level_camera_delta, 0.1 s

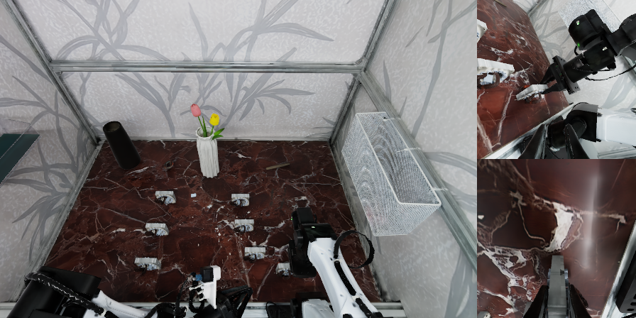R 188 808 237, 0 100 0, 0 0 -100, 22. L 24 715 147, 80 14 58, 44 -81 -40, 20. Camera 867, 1 76 64, 100 -1 0

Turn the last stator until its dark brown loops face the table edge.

R500502498499500500490 L500500500500500500499
